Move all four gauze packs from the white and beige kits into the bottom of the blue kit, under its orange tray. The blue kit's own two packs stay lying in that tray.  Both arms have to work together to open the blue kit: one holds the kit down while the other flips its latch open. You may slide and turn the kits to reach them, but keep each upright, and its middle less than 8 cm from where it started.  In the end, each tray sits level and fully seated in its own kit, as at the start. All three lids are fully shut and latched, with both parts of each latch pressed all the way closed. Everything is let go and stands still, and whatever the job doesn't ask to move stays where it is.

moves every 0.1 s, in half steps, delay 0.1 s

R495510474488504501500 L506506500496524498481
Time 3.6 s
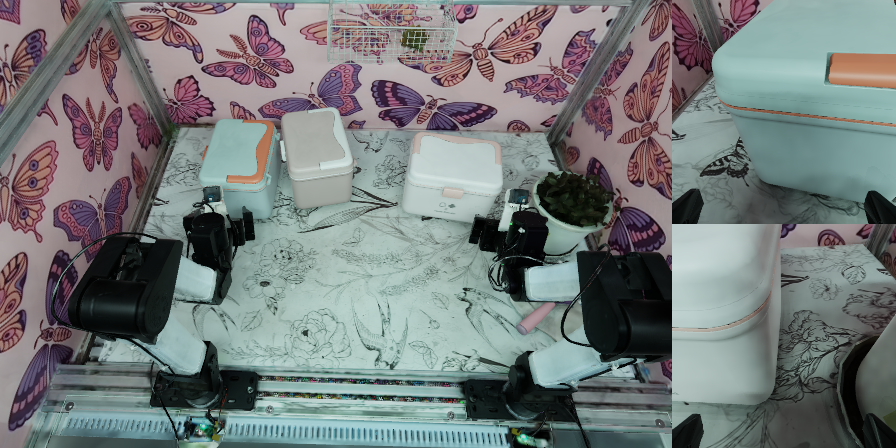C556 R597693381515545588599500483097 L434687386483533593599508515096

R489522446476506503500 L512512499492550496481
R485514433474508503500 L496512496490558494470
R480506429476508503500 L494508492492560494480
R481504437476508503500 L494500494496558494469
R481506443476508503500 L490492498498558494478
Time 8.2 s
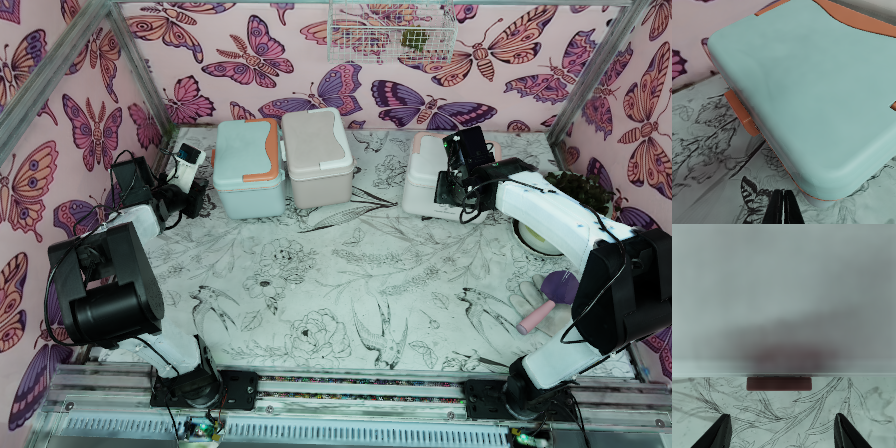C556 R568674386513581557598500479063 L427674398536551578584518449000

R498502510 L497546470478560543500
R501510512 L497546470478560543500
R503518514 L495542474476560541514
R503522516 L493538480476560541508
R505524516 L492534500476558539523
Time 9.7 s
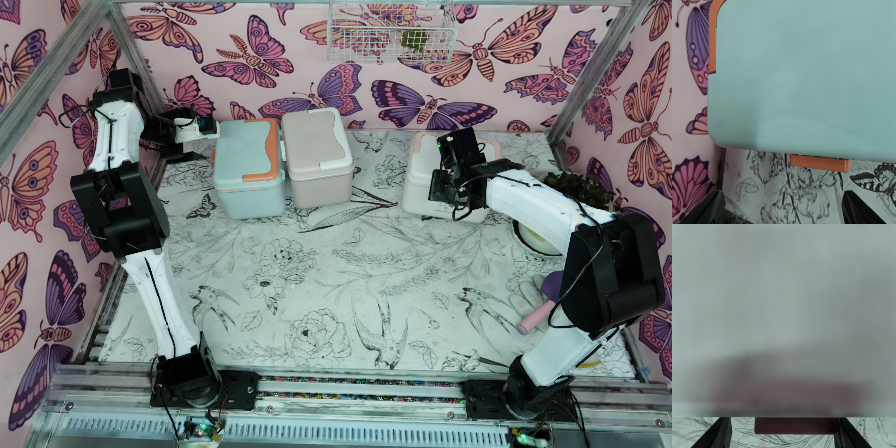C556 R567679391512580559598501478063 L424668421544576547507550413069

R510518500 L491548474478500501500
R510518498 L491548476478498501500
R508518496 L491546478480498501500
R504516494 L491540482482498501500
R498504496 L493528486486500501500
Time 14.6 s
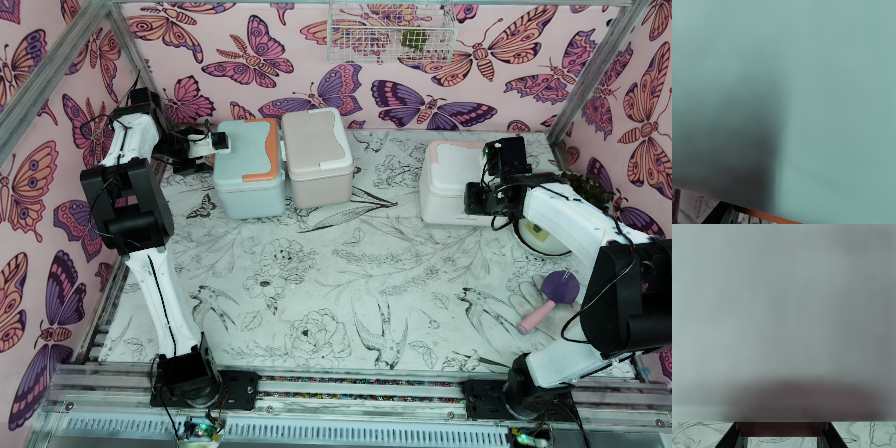C556 R582681384505584553600500492043 L427682420543581541509541409050

R510518463446502503490
R508514464444502503490
R506510462444502503490
R506506464444504503490
R506502464444504503490
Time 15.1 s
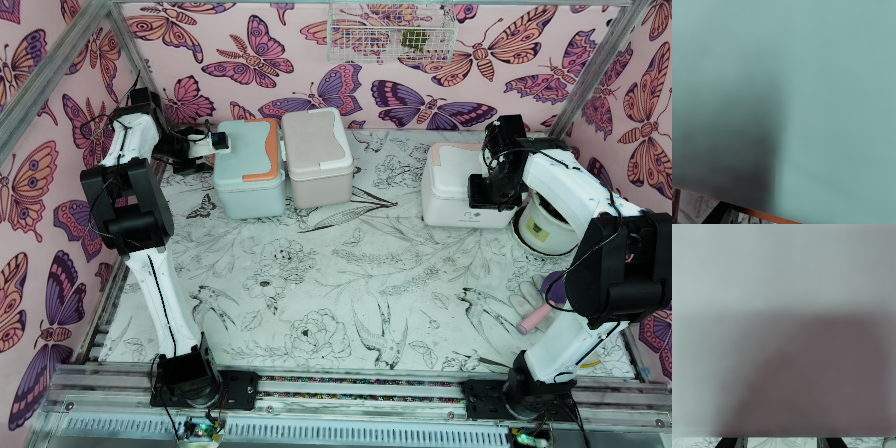C556 R583681382503596528600499492043 L427682420543581541509541409050

R507496480454504502490
R508492496462504502490
R507488516482504503490
R507488530500504502490
R507490520514504499490
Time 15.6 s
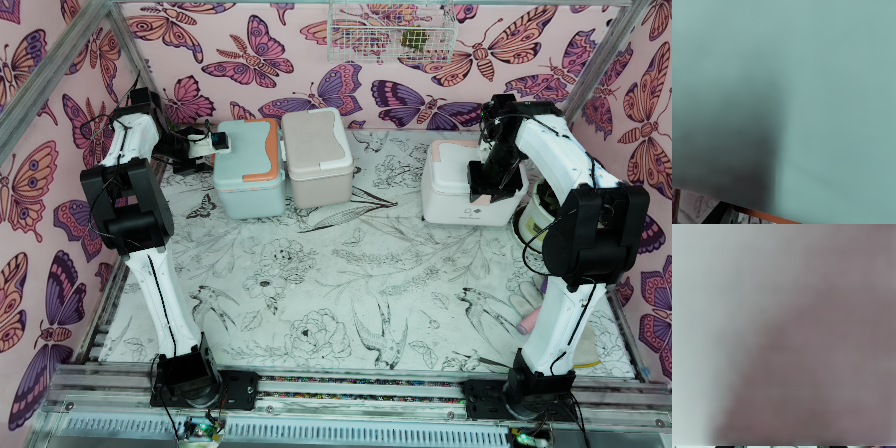C556 R583678384502600508600499492043 L427682420543581541509541409050

R507488514526504499490
R505486514538504498490
R505472518550504498490
R505464520556504497490
R505468518556504495490
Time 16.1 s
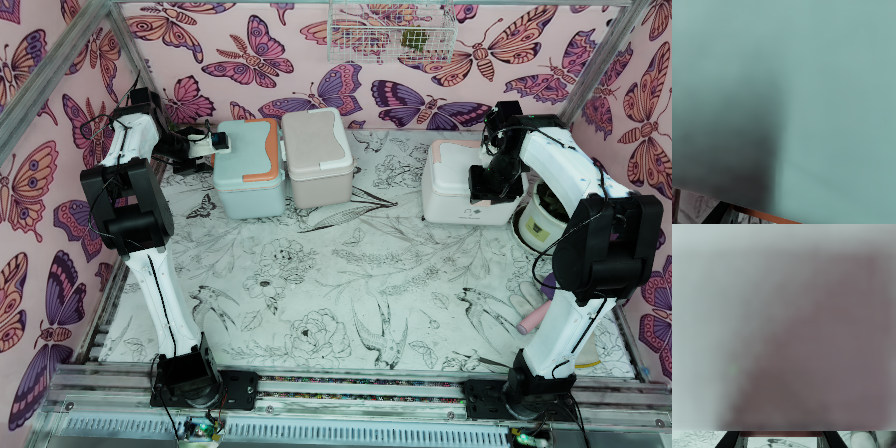C556 R583679383502598520600500492043 L427682420543581541509541409050

R505472520556506495490
R505474520554506495490
R505480516550506498490
R505484512546506498490
R504490508540506498490
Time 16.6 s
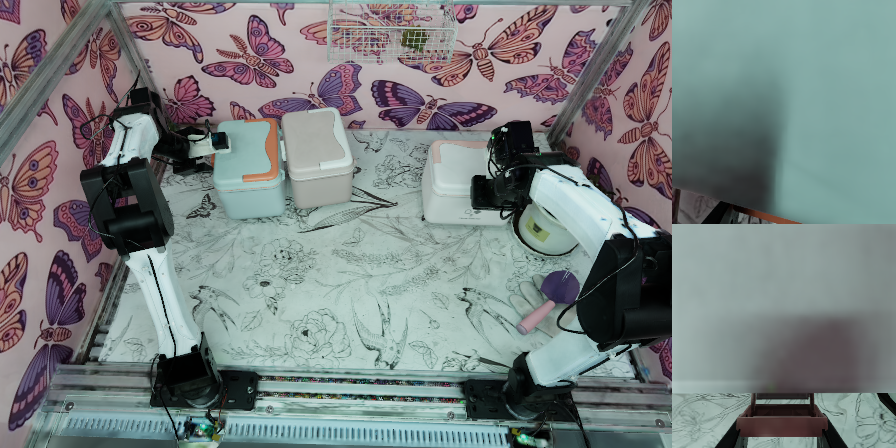C556 R583677382504588547600500492043 L427682420543581541510541409050

R504494506534506498490
R506500502524504499490
R506506498516504499490
R506506498510504500490
R506506498506504500490
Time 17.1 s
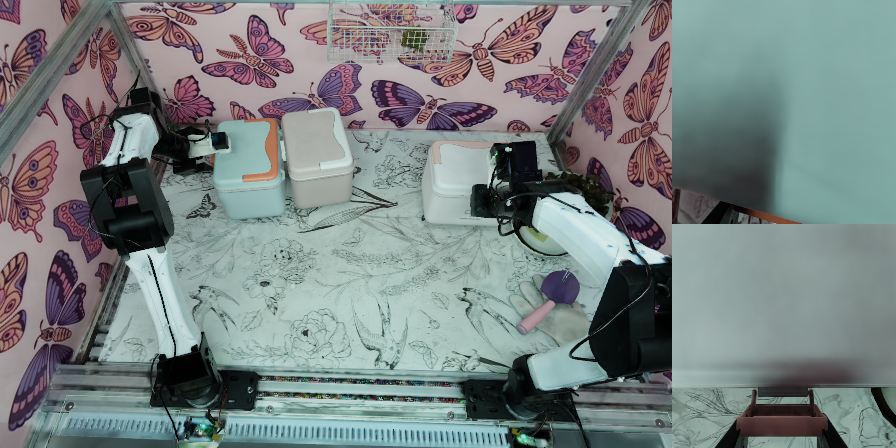C556 R584678382505580560600500492043 L427682420543581541510541409050

R504504498504504500490
R504504498504504500490
R504504498504504500490
R506504498504506500490
R506504498
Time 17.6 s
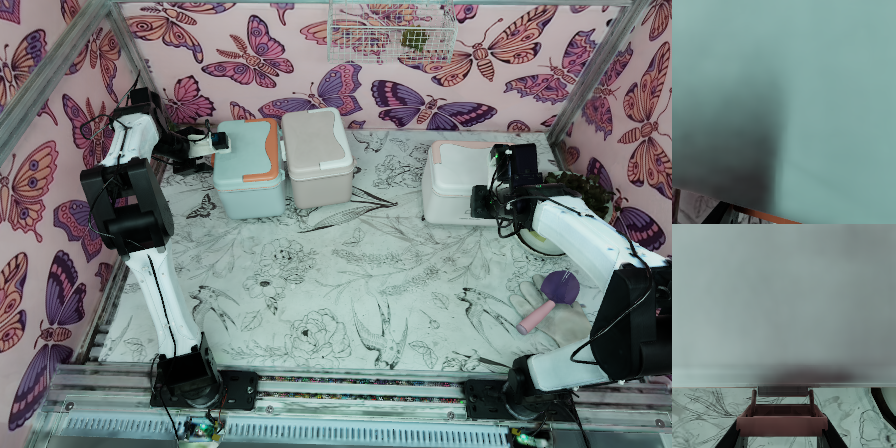C556 R584678382505579561600500492043 L427682420543581541510541409050

R504504498
R504504498
R504504498
R506504498
R506504498
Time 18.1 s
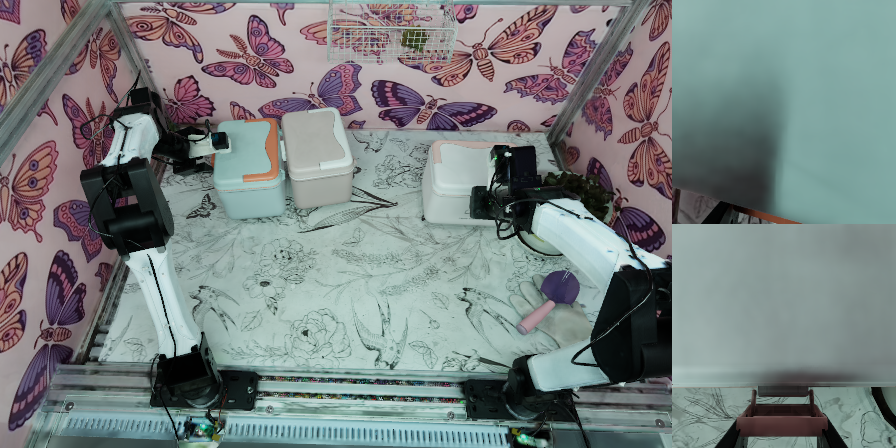C556 R583678382506578562600500491043 L427682420543581541510541409050

R504504498
R502502498
R502502498
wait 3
R501490514520500499490 L482496497504484500490
R501476528544500498490 L464492494506468502490
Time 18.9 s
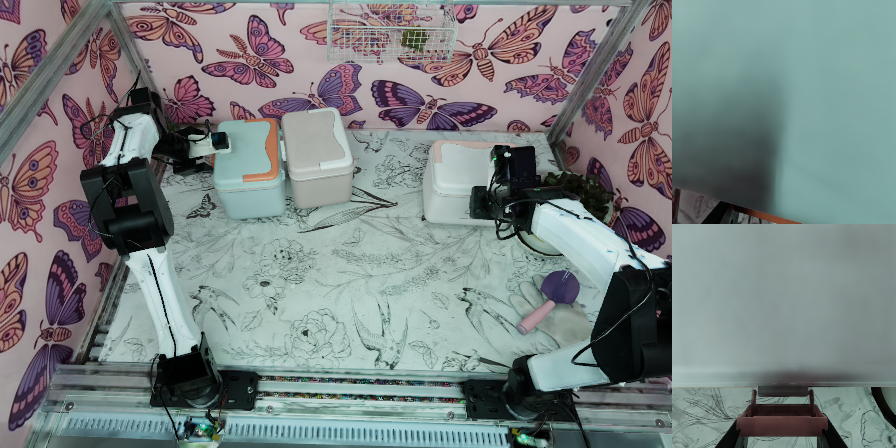C556 R584678382506578562600500490043 L427682419542581541510541409050

R501478526554500497490 L453492484504460502490
R499476524554500495490 L441492483504456502490
R499474524552500495490 L435490483504454504490
R499474524550500496490 L427490480504450504490
R499470522550500496490 L423490480502446506490
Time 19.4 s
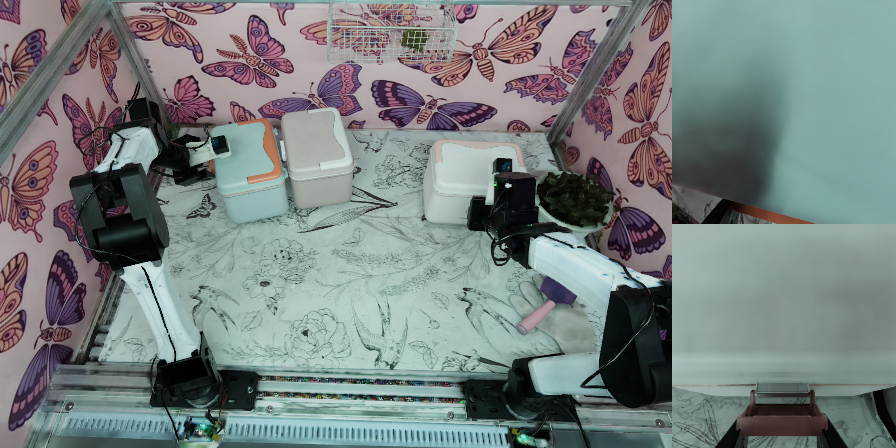C556 R584680382508561579599500490043 L426682414537580548526541412050

R499466520548500496490 L421490478502444506490
R499464516548500498490 L425490480500442506490
R501462514548500498490 L427490478500442506490
R499462514546500498490 L429490479500440506490
R497462516546498496490 L431490477500440504490
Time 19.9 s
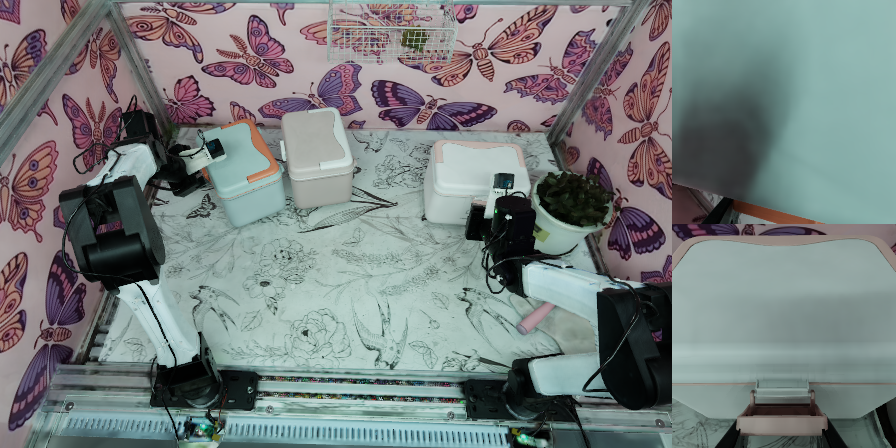C556 R584681382509543590599501490043 L422682408525580555545541420050

R497460516544498496490 L437492479500440504490
R497458516544498498490 L441492479500438504490
R497458514544500498490 L449492480500438504490
R497458514544500498490 L455494480500438504490
R499454512542500498490 L457494480500440504490
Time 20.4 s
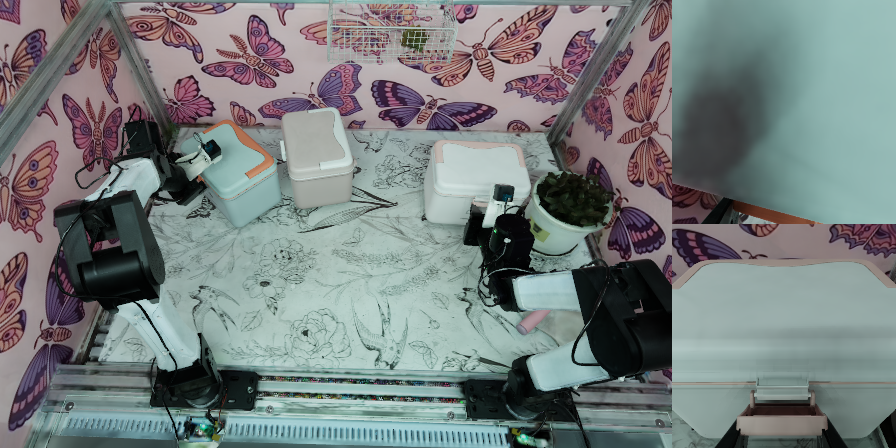C556 R584682382510527596599501490043 L419682403510580559564540434050

R498452508542498498490 L459494478500438504490
R498476506532498496490 L469494479500446504490
R496500504522498495490 L479496481500454504490
R496498504516498495490 L473494487500464504490
R496496500510498498490 L468494492500472504490
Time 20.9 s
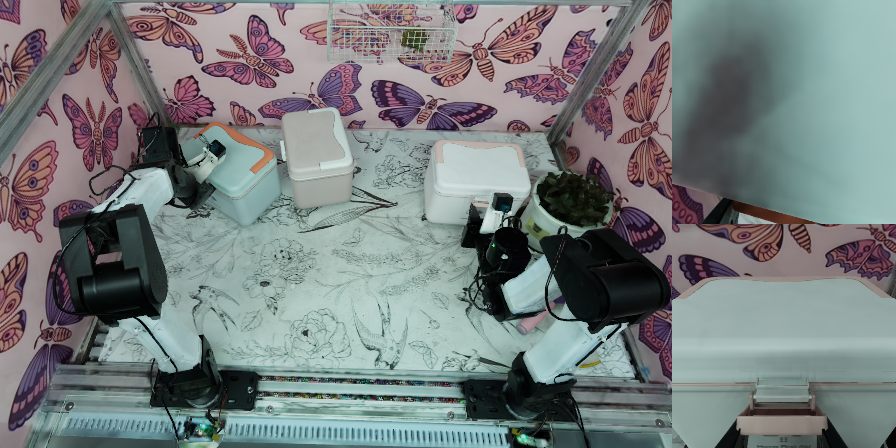C556 R584682383510513599599501490043 L421682400497581559575540448050

R496496498 L464494496500476502490
R496496498 L462494496500480504490
R496496500 L462494496500480504490
R496496500 L464494496500482504490
R498496500 L466496496500484504490
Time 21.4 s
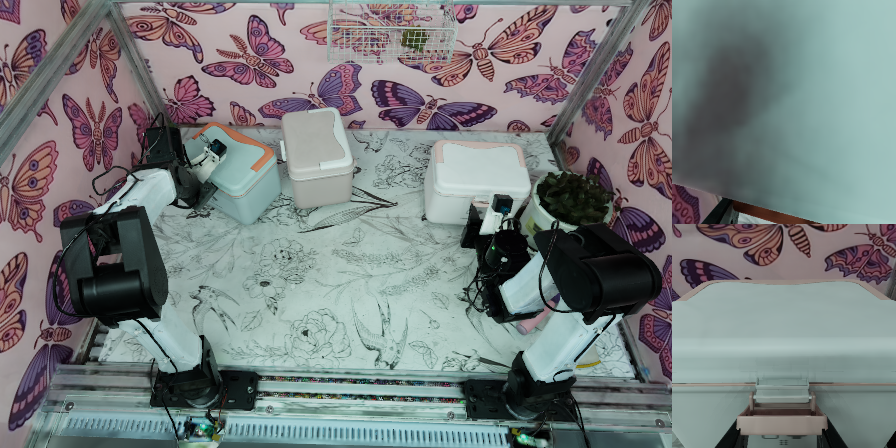C556 R584682383510511599599501490043 L421682399496581559578540451050

R498496500 L468496498500486504490
R498496500 L474496499500490504490
R496496500 L484496501502494504490
R498496500 L496494504
R498496502 L502494508
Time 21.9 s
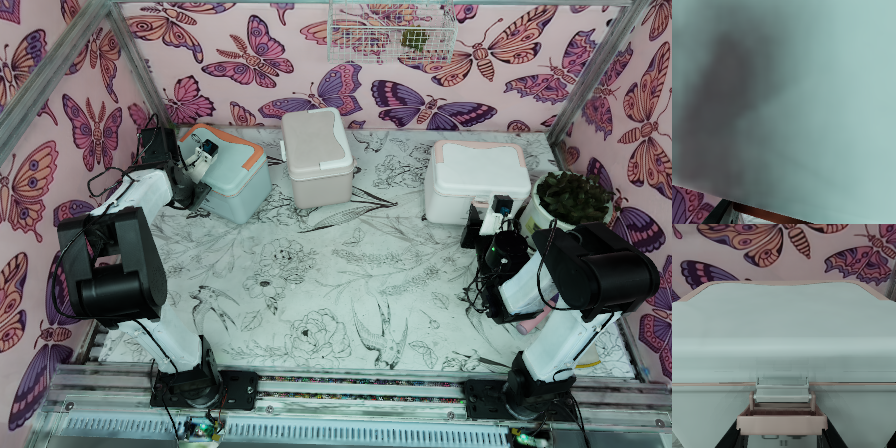C556 R584682383510511599599501490043 L416682398489581557581540458050

L504494508504506500490
R498496502 L504494508504506500490
R498496502 L504494508504506500490
R498496502 L504494508
R498496502 L504494508
R498496502 L504494508
R498496502 L504494508
R498496502 L504494508
L504496508
L504496506
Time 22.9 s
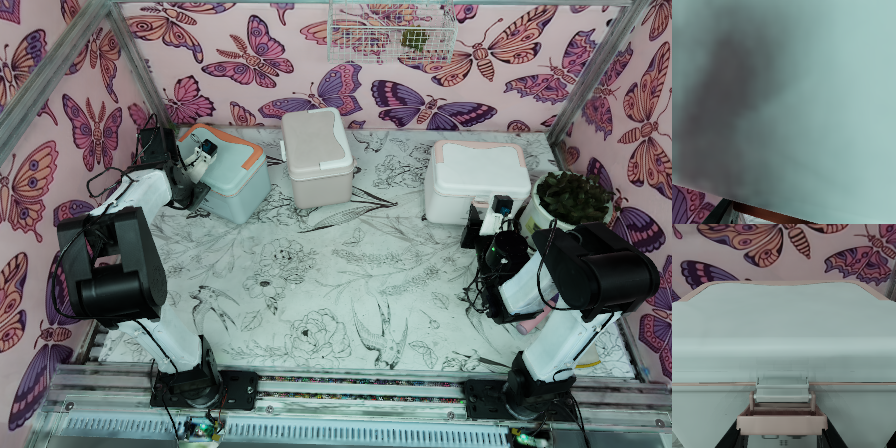C556 R584682383510511599599501490043 L416682398489581557581540458050

L504496506
L504498504
L504498504
L504498504
hold
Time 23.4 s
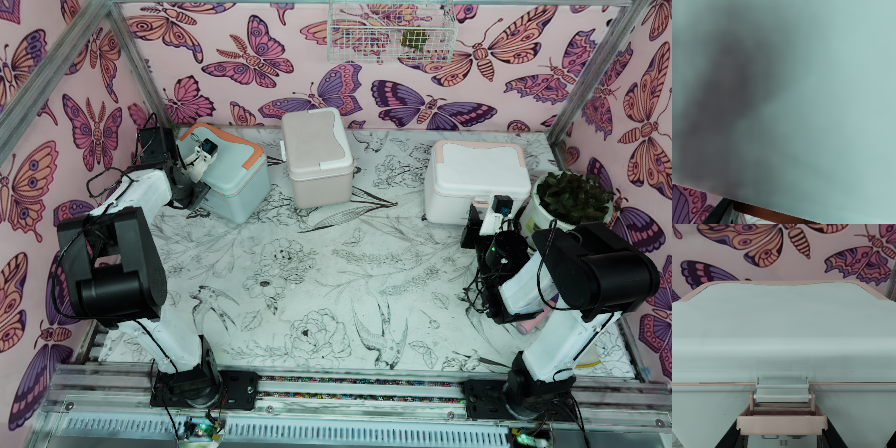C556 R584682383510511599599501490043 L416682399490581558581541457050

hold
R498498500500500498526 L500500500500500500514
R498498500500500498526 L500500500500498500514
R500498502500500500524 L500500500500498500513
L502506492
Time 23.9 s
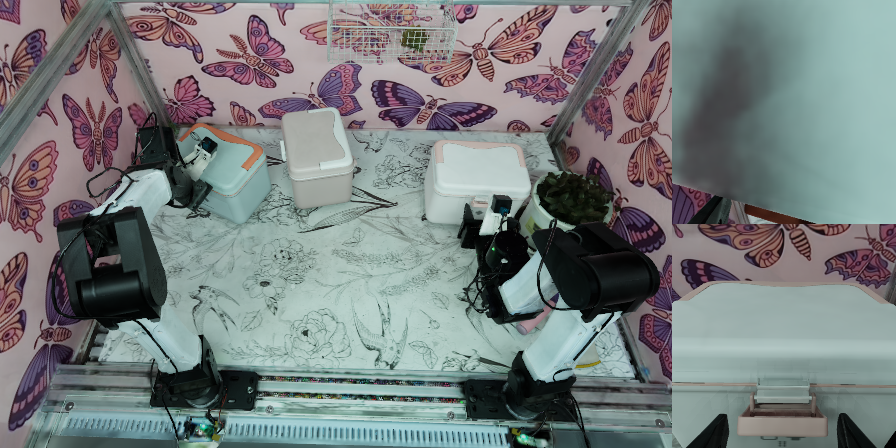C556 R584682383510510599600499490067 L416681400489579560580543458062

L502506492
L502506492
L502506492
R500520496492500502500 L502506492
R502538494484502501500 L502506492
R502522490484502499500 L502506492
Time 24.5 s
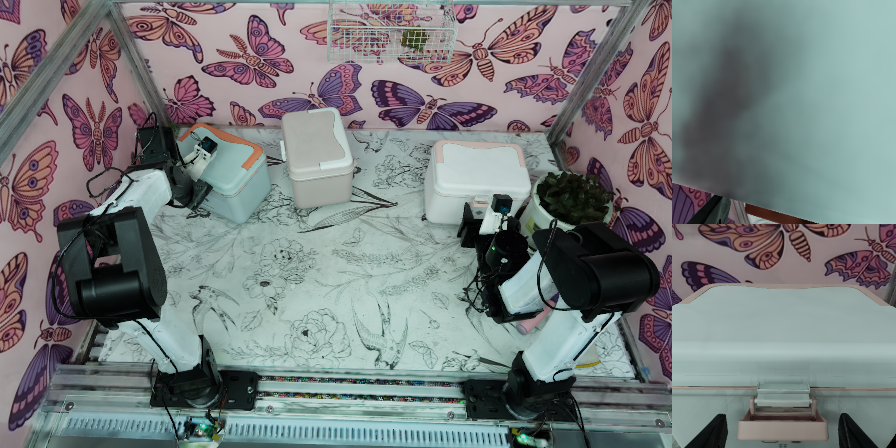C556 R584682383510510599600500490068 L416681400489579560580542458063

R501500488484502499500 L500506492
R503480484488502499500 L500504494
R503478482486502499500 L498504496
R501494480480502499500
R499502480474502499500
